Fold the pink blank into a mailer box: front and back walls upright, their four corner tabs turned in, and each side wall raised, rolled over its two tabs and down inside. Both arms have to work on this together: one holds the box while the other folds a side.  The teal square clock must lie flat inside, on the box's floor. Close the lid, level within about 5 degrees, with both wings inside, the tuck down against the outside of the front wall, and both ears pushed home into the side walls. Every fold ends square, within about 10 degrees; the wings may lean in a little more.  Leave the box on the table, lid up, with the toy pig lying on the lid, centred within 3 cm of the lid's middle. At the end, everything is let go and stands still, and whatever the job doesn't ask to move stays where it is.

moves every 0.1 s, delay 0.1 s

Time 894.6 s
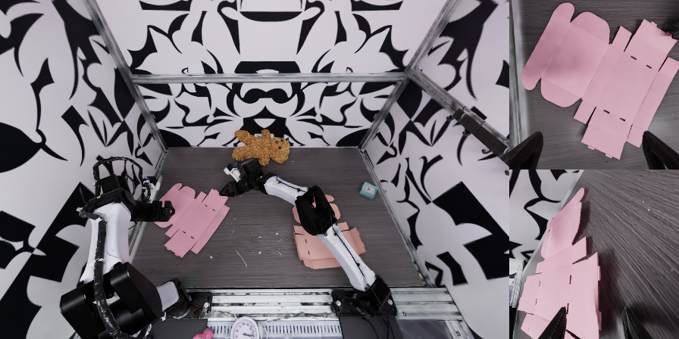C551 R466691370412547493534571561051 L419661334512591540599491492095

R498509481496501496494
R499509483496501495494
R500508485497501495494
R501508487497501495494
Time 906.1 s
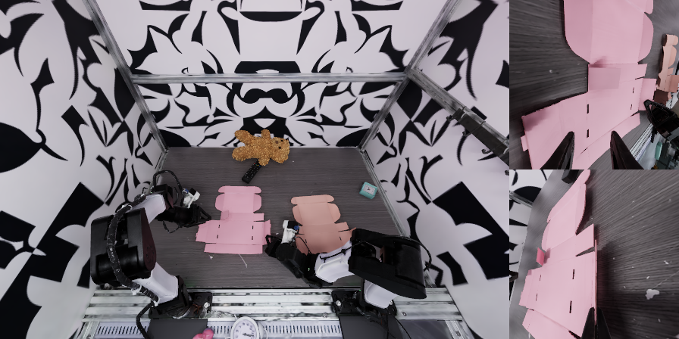C551 R517693320451550572571571499001 L455683333569571515572431496036

R503503500 L496504454501503498500
R502503500 L498508454501503498500
R501502500 L498511456502502499500
R501502499 L499513456
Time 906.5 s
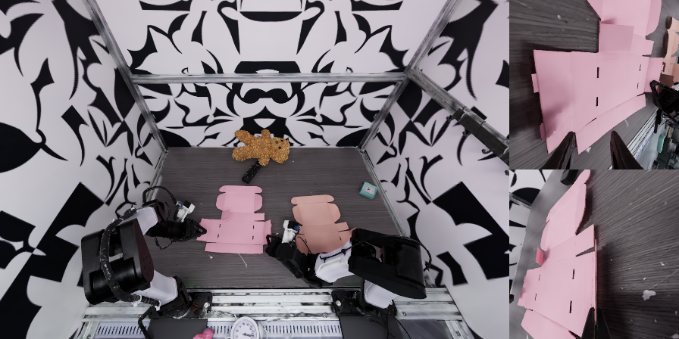C551 R517693320452550572571570499001 L453686322570570515571430495036

L500514463
L501514472501503500500
L502514482501503500500
L503515490
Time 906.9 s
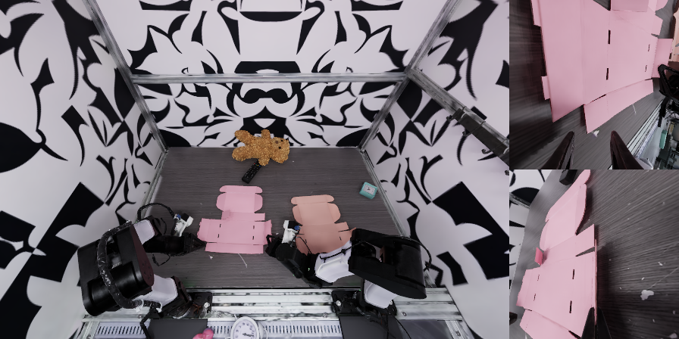C551 R517693320453550572572570498001 L453690312571569515570429495036

L502511494
L501507495
L501503496
L501503496
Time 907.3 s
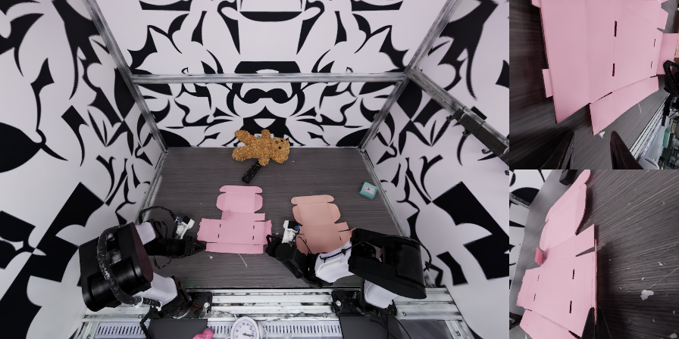C551 R517693320453550572572570498001 L454693311571569515570429493036

L507503495
L512503495
L517502494
L518502494
L518502495497499501500
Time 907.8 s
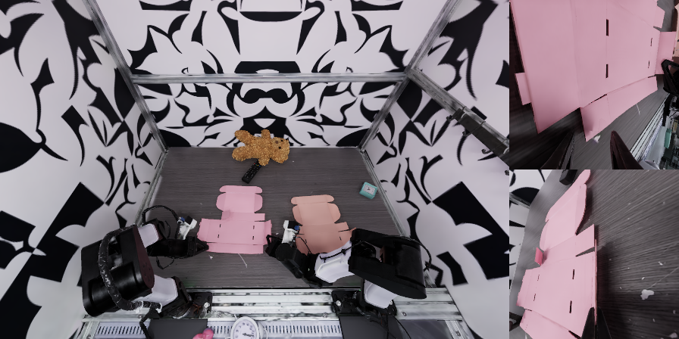C551 R517693320453550572572570498001 L458692310571568516570429490035

L517502496497498501500
L516500497497497501500
L516498497497497501500
L514494500497496501500
